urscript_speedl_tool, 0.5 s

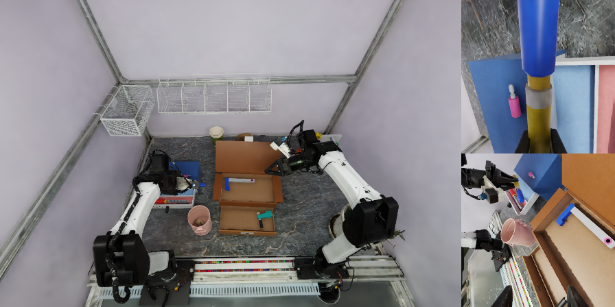R 152 637 428, -85 52 2, 43 68 60, 46. L -235 742 437, 16 86 49, -11 51 -85, 15. Camera 888, -1 77 63, 100 1 0

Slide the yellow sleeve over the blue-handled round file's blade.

speedl(in_tool([-0.001, -0.001, -0.001, 0.00, 0.00, 0.00]), a=5) # right
rq_move(127) # right
speedl(in_tool([-0.099, 0.025, 0.001, -0.53, -0.13, -0.18]), a=5) # left
rq_move(255) # left
